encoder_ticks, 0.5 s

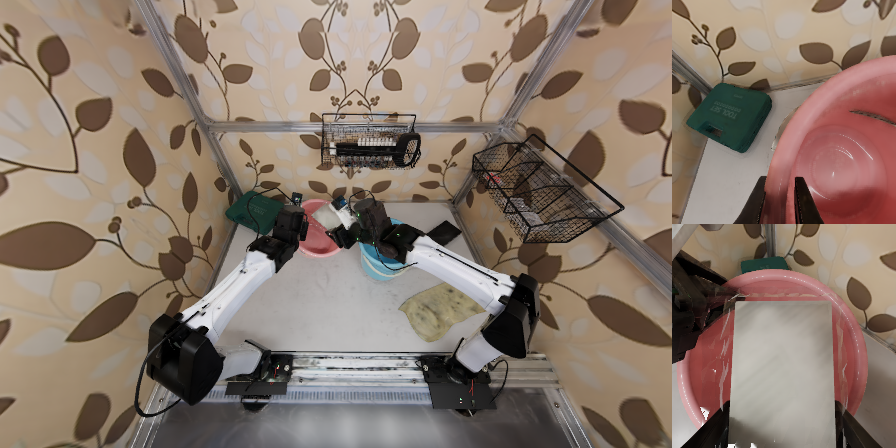R joints 45 99 89 -21 -1 -1, 361 66 270, 58 63 -52, 74 -67 1, 65. L joints -23 79 64 -21 -28 2, 406 221 251, 85 15 -50, 0 -96 -28, 18. Camera -55 64 798, 63 1 -78, 1 -100 0
2566,3176,3059,1805,2033,2035,65,1784,2942,2778,1814,1732,2065,18

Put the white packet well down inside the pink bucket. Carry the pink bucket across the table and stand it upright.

2581,3286,3154,1754,2054,2037,58,1784,2942,2778,1814,1732,2065,0
